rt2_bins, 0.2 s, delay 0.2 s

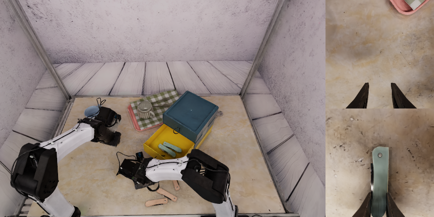R 193 26 15, 30 6 -95, 28 -96 3, 22. L 358 184 89, 31 -11 -94, -31 -95 1, 32. Camera -133 -57 890, 66 0 -75, -1 -100 -1

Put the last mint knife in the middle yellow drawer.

0 133 119 175 124 123 176 208 130 127 129 129 125 128 162
